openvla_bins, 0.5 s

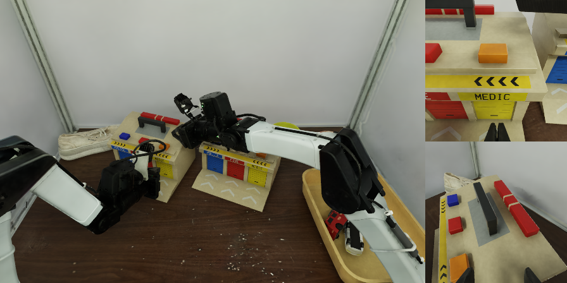R -95 -34 823, -69 -5 72, 65 -47 60, 42. L -166 88 812, 34 -33 88, 94 22 -28, 0. Camera 669, 0 -78 -63

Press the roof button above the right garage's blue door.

158 130 103 117 140 137 232 129 116 109 115 126 133 0
